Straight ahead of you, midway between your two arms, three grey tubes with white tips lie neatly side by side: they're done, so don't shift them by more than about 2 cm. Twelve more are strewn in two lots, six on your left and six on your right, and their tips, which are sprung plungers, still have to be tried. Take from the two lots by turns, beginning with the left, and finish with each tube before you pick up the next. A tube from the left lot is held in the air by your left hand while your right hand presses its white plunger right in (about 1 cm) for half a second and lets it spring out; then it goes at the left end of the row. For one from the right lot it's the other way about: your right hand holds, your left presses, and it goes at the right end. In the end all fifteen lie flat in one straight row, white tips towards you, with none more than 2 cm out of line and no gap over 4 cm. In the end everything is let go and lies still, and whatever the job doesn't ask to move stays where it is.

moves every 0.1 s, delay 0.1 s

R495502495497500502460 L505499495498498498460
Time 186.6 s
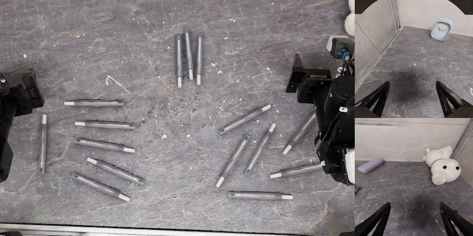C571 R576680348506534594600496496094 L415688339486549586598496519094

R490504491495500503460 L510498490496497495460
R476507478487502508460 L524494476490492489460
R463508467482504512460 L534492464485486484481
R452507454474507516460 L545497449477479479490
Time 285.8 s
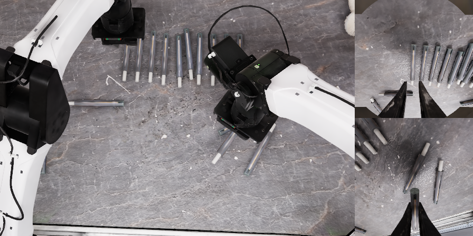C571 R533691315497600502580504440013 L475691357498600504600502501017

R497499554497523498490 L549474454531468488491
R497497545498521499490 L552479459534465485500
R498493525499514499490 L552493463534462481500
R497491513500509500490 L550503462533461479500
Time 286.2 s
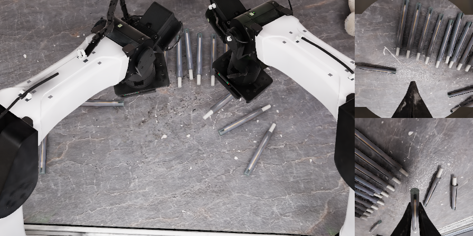C571 R533692333499600501565501424013 L487689333500597523597494523000

R499493502499506499490 L546501468530463478500
R500495500499504500490 L543494475529465477500
R499495502500503500490 L541483499524471479500
R498495502 L538478514520477483500
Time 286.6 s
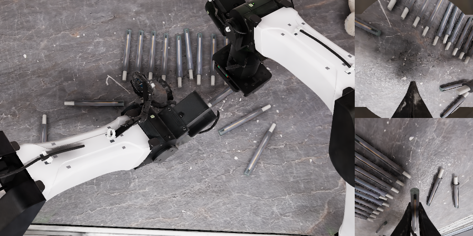C571 R533691334500600500562500421013 L500696314504590543587475544000

R498495502 L530478526514483488500
R498495503 L523485526510489493500
R498496502 L513491517506493497500
R499497501 L506493510505496499500
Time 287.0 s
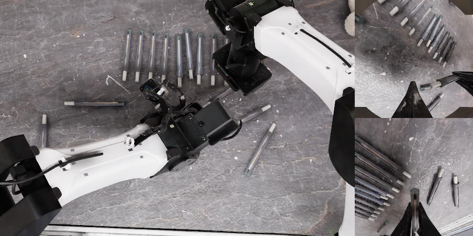C571 R533690335500600500561500421013 L509692318508584553576460552000

L503492507504497499500
L502492506504498499500
L503492506503498499500
L503492505503498500500
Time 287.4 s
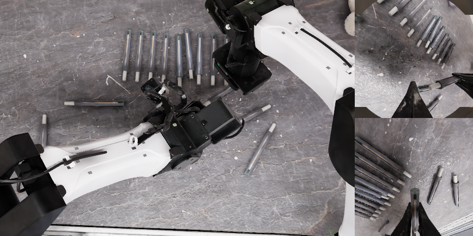C571 R532690335499600500560500420013 L510692319507584554574459553000

L503493505503499500500
L501496503
hold
L499502499
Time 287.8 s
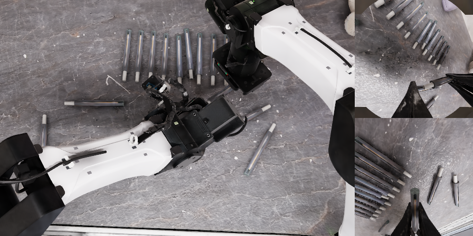C571 R532690335499600500560500420013 L511690321507582557573457553000

L500502499
L500502499
hold
hold
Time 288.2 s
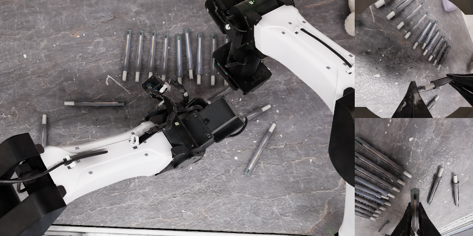C571 R532690335499600500560500420013 L510690321507582557573457553000

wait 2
L503500502
L507500505
L515500511
L521500516
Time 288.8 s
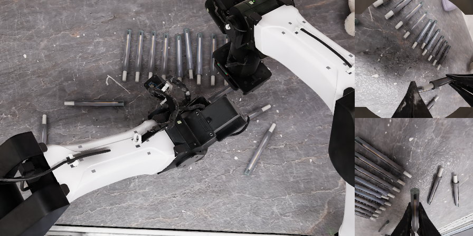C571 R532690335499600500560500420013 L511690321506582557573457553000

L519500515
L514500512
R497500499 L509498507
R495500497 L506497506
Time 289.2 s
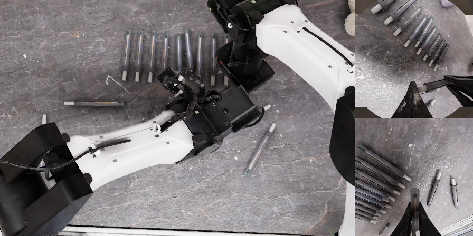C571 R534690336502600501559500419013 L517692325505583556574460553000

R494500497 L505497505501500497500
R494500497 L505497505502500497500
R495500497 L506497505502500497500
R495500498 L506496505502500497500
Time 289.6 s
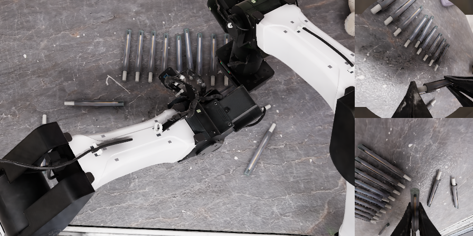C571 R534690336501600501559500419013 L517692325504583556575460554000

R496500498 L506496505502500497500
R496500498 L506497505502500497500
R497500499 L505497505501500497500
R497500499 L505497504501500497500
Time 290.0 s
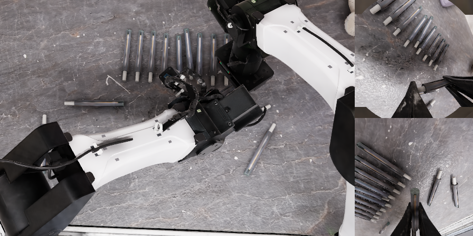C571 R534690336500600501559500419013 L517691325504583556574460553000

R497500499 L505497503501500497500
R498500499 L505497502501501497500
R498500499 L505497502501501497500
R498500499 L505497502501501497500
R498500499 L505497502
R498500499 L505497502
R498501498 L505498501
R498501498 L505498501
R498501498 L505498501
R498501498 L504498501
R498501498 L504497502
R498501498 L503498502
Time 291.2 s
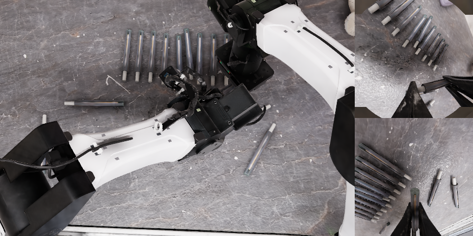C571 R534690336501600501559500419013 L517691325505583556574459553000

R498501498 L503498502
R497501498 L503498502
R497501498 L503498502
R498501498 L502497502
R497501498 L503497502
R497501498 L502497502
R497501498 L502497502
R497501498 L502497502
R497501498 L496497496
R497501498 L490497491
R497501497 L474496483500502501500
R499500498 L459494476499504504500
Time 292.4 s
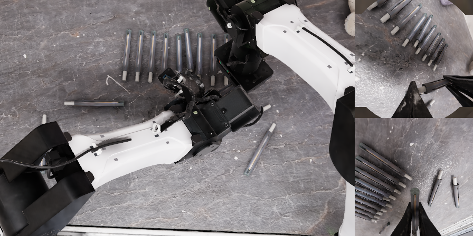C571 R534690336501600502559501419013 L518692325507582557573457553000

R505500505500496499490 L444493482495515513500
R513500515501493497490 L436494491493525521500
R521501528503484495490 L420496502490538530500
R529502538504477494490 L404505500486549539500
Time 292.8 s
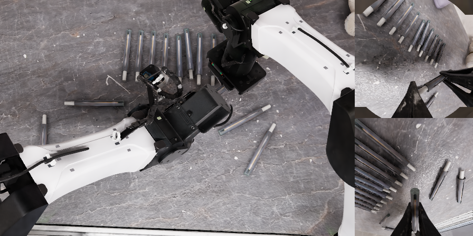C571 R528689334493600498563502422013 L509688323515581557578455543000

R537503546504470493490 L398512494483559543536
R542502551504465492490 L398516487480565544536
R542503551504461491490 L406520478478570542523
R542504548504459491490 L414521472476574539500
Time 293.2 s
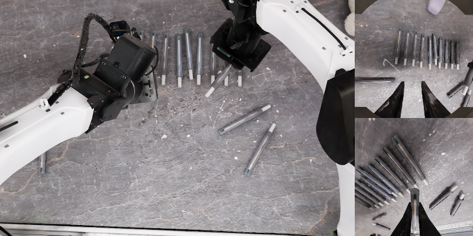C571 R531689348491600499583507445013 L480684336514586549599485498035

R542509542503460490490 L434517468475577534500
R542515540502461490490 L451513468475579530500
R540523531502469490490 L470517462474580526500
R538529524501475490490 L482522454471579523500
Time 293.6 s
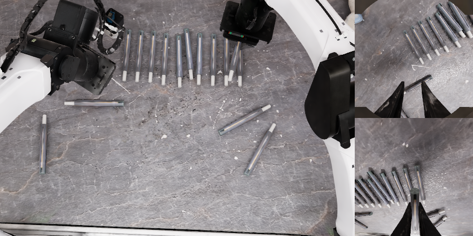C571 R535692361490600499598509480013 L462684341512592537578514439035

R534526514501485490490 L488523449471570519500
R530521514503492491490 L489521450473562515500
R528512514504497491490 L487524450475545511500
R528509513504499491490 L486527452476531508500
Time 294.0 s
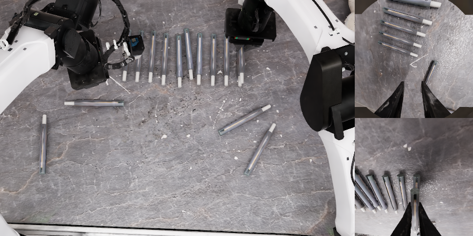C571 R538699363492600496600508497013 L462688341513597521520518404035

R528507512503501491490 L486525454478517506500
R528507511503502491490 L487521457480509505500
R528507511503502491490 L488516458481504505500
R528506511503502491490 L488514458481501504500
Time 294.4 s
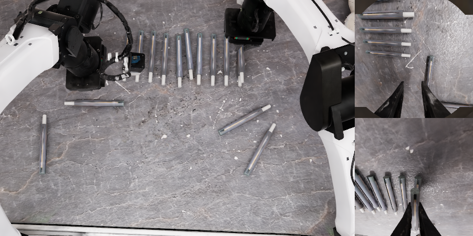C571 R538699363491600496600509499013 L461691339513598515500515401035

R527506509503502492490 L488515457480500504500
R521506506502501492490 L488515457480499504500
R513504503501500494490 L487515457480499505500
R504499502502500496490 L487515457480499505500
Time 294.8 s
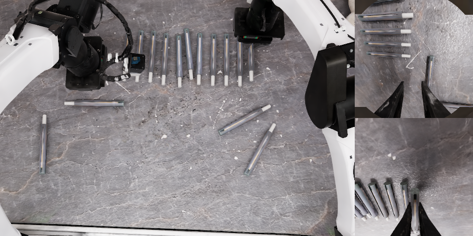C571 R544701365497600498600503497013 L461691339513598515498516401035

R501499501 L488513458481499505500
R499498501 L489509463483499504500
R498498500 L491504469486499503500
R498498499 L493502475488499503500
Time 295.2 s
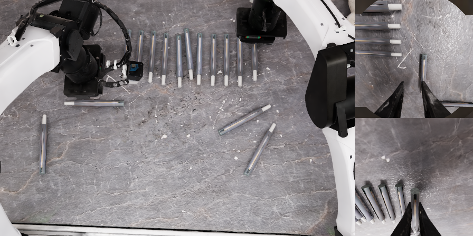C571 R546701366500600499600500497013 L460694335511599509498509400035

R498498500 L495501479490499502500
R498498500 L497501483492500502500
R498498500 L498500489495500501500
R498498500 L499499494
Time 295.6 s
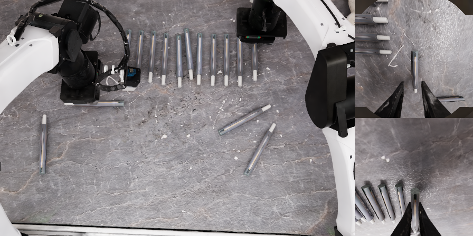C571 R546701366500600499600500497013 L458695330509600501498501400035

R498499500 L500499498
R498498500
R498499500
R498499499 L501499502
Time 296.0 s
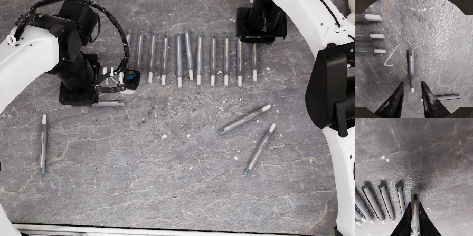C571 R546701366500600499600500497013 L457695329508600498498499400035

R498498500 L501499502
R498499499 L501499502
L501499502
L501499502
L501499502
L501499502
R501503500 L504506502
R501507499 L507512502
R501510499 L512519502501499500500
R500511501 L516524500
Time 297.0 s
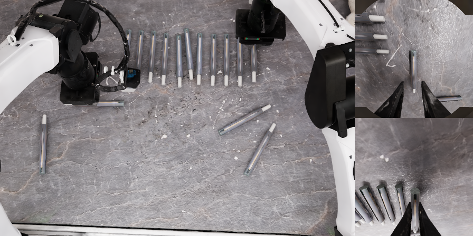C571 R546703365500600498600500497013 L458695330509600500499500400035

R500508502 L515524498
R499507503 L511521499
R500506502 L505517500
R500504502 L502514499
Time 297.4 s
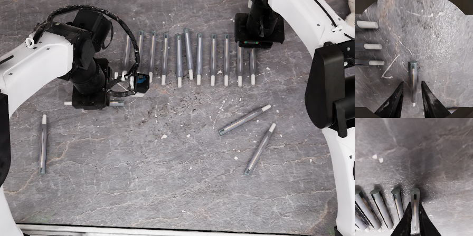C571 R546705365500600499600500497013 L462702330509600500500500400035

R500503501 L502511498
R500502500 L501508497
L501506497
L501506496
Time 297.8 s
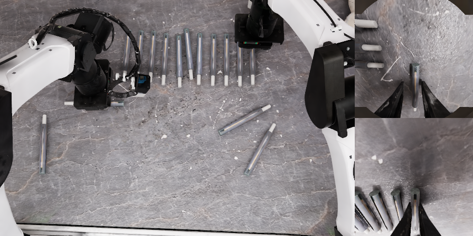C571 R546706365500600499600500497013 L462703331509600501500501400035

R501502500499500501514 L501506496
R501501500499500501513 L501506495
R500501500499500501511 L501505496
L501503497
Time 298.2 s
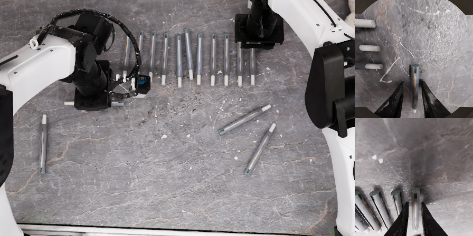C571 R545706365500600499600500497024 L462704330509600500500500400035

hold
R502501501
R501492501 L499500500500499500465
R501482501 L499500500500499500465
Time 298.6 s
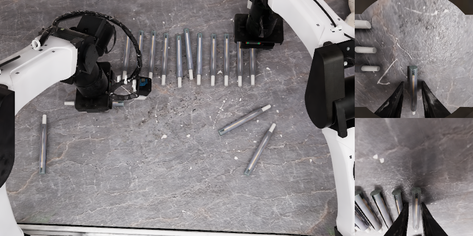C571 R545706365499600498600501497024 L462705330509600500500500400035

R500458501 L499500500500500500486
R501438500 L499499500500500500488
R502441497501499500500 L499492500500500500488
R505458490499499499500 L499484500500500500488
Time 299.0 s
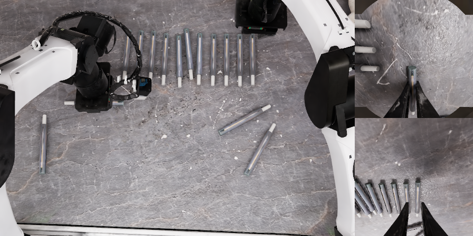C571 R544691370497600505600504497024 L462705330509600500500500400013

R508486477494501497500 L500465500500496500490
R507490478496503497500 L502445502500493501490
R505489473503508500500 L506441505501480501490
R503484471512513503500 L508445503500468502490
